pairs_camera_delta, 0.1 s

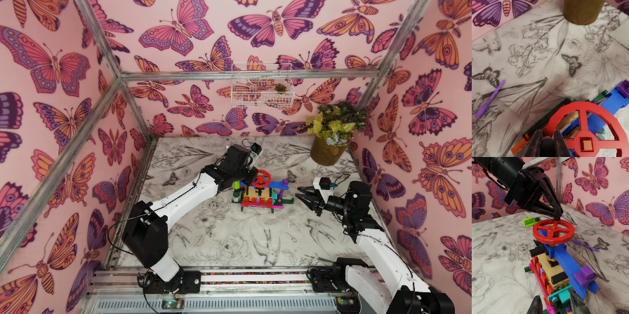R 236 132 753, -86 -26 44, 48 -69 54, 23. L 71 53 822, 54 -3 84, 73 52 -45, 13. Camera 885, -2 -63 -78

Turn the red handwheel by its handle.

R: position x=+0 y=+0 z=+0 rotation rx=+0.2 ry=+0.0 rz=+0.0 grip=+1 | L: position x=+28 y=-11 z=+6 rotation rx=+0.6 ry=+0.4 rz=+0.8 grip=-6
